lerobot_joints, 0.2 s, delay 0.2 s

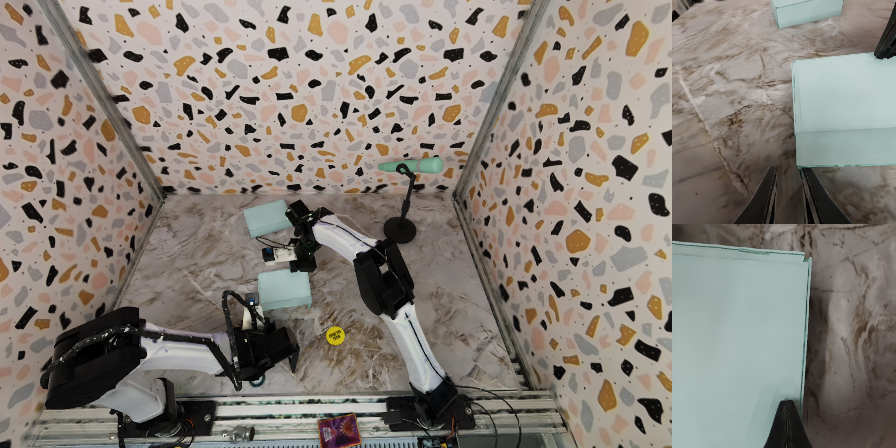R joints 36 135 115 -58 -20 -65, 376 38 56, -3 39 -92, 98 21 6, 0. L joints -68 89 34 -20 -57 -66, 222 130 58, 83 19 -52, 16 -98 -9, 18. Camera -142 -67 858, 66 -3 -75, -2 -100 1
{"right_j1.pos": 36.2, "right_j2.pos": 135.0, "right_j3.pos": 115.0, "right_j4.pos": -57.7, "right_j5.pos": -20.3, "right_j6.pos": -64.6, "right_grip.pos": 0, "left_j1.pos": -67.7, "left_j2.pos": 89.1, "left_j3.pos": 34.1, "left_j4.pos": -20.0, "left_j5.pos": -57.3, "left_j6.pos": -65.9, "left_grip.pos": 19}

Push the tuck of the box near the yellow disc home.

{"right_j1.pos": 36.2, "right_j2.pos": 135.5, "right_j3.pos": 115.5, "right_j4.pos": -59.3, "right_j5.pos": -20.4, "right_j6.pos": -64.8, "right_grip.pos": 0, "left_j1.pos": -65.4, "left_j2.pos": 91.5, "left_j3.pos": 31.9, "left_j4.pos": -9.9, "left_j5.pos": -55.1, "left_j6.pos": -58.6, "left_grip.pos": 8}
